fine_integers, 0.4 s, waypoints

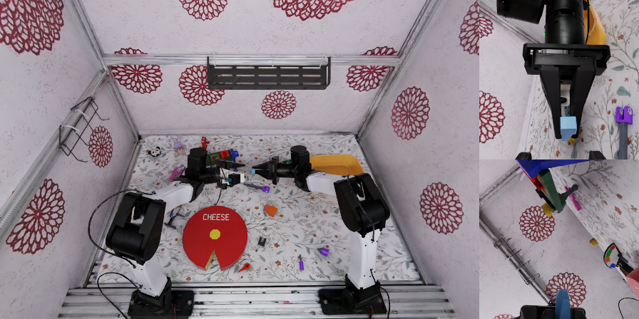R 440 -11 134, 23 94 -24, -63 -5 -78, 11. L 397 47 179, 34 -90 -27, -66 -3 -75, 37. Camera -129 61 885, 64 -1 -77, -1 -100 0
44014,-1116,13363,-16521,7730,2857,1145,39739,4666,17904,11747,-20425,17716,3732

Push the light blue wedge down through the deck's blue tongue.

43944,-1102,14226,-16510,7561,2650,0,39744,4665,17716,11826,-20390,17608,3678
